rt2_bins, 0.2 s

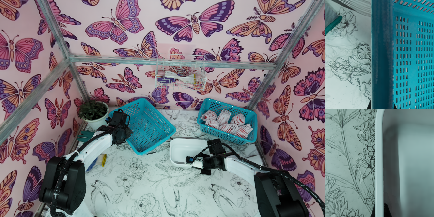R 311 -145 41, 18 52 -83, 98 -2 20, 4. L 437 242 125, 54 0 -84, 60 -70 39, 10. Camera -43 31 870, 68 1 -73, 4 -100 3

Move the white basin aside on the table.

0 125 121 140 128 127 128 255 128 128 128 128 128 128 255
